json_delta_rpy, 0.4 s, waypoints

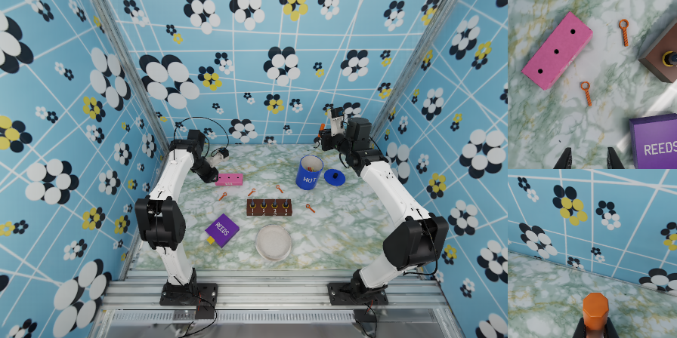R 503 -203 339, 89 29 -35, 31 -95 -1, 13. L 398 234 187, 22 -27 -94, -76 -65 1, 27. Camera -116 65 884, 62 0 -78, 0 -100 -1

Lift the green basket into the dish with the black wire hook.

{"right": {"position": {"x": -4.4, "y": -3.9, "z": -50.1}, "rotation": {"roll": 0.5, "pitch": -2.9, "yaw": 4.1}, "grip": 0.00}, "left": {"grip": 0.30}}
